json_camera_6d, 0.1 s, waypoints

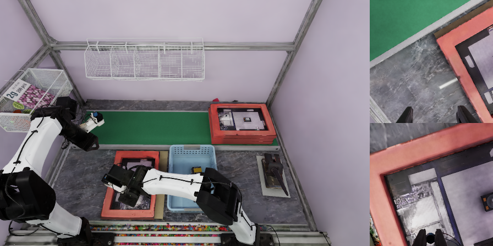R -224 287 786, -37 46 81, 31 -76 58, 7. L -387 89 809, 12 45 88, 86 39 -32, 47. Camera 873, 1 -63 -78
{"right": {"position": [-0.224, 0.287, 0.786], "rotation": [-0.875, -0.465, -0.136, 0.312, -0.756, 0.576], "gripper": 0.007}, "left": {"position": [-0.387, 0.089, 0.809], "rotation": [0.490, -0.802, 0.341, 0.863, 0.391, -0.320], "gripper": 0.047}}

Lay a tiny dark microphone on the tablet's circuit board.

{"right": {"position": [-0.246, 0.321, 0.817], "rotation": [-0.891, -0.417, -0.181, 0.232, -0.760, 0.607], "gripper": 0.003}, "left": {"position": [-0.387, 0.088, 0.808], "rotation": [0.492, -0.805, 0.332, 0.861, 0.396, -0.317], "gripper": 0.048}}
